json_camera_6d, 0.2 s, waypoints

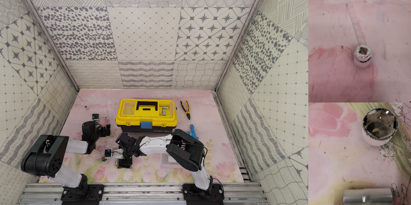R -195 328 827, -58 58 57, -12 -75 65, 70. L -339 153 957, 1 -30 96, 100 -2 -1, 92. Camera 873, 0 -65 -76
{"right": {"position": [-0.195, 0.328, 0.827], "rotation": [-0.806, -0.308, -0.505, -0.120, -0.751, 0.650], "gripper": 0.070}, "left": {"position": [-0.339, 0.153, 0.957], "rotation": [-0.028, -0.955, -0.296, 1.000, -0.025, -0.013], "gripper": 0.092}}

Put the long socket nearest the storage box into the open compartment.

{"right": {"position": [-0.205, 0.333, 0.838], "rotation": [-0.802, -0.305, -0.513, -0.123, -0.756, 0.643], "gripper": 0.070}, "left": {"position": [-0.339, 0.153, 0.957], "rotation": [-0.027, -0.955, -0.297, 1.000, -0.025, -0.013], "gripper": 0.092}}
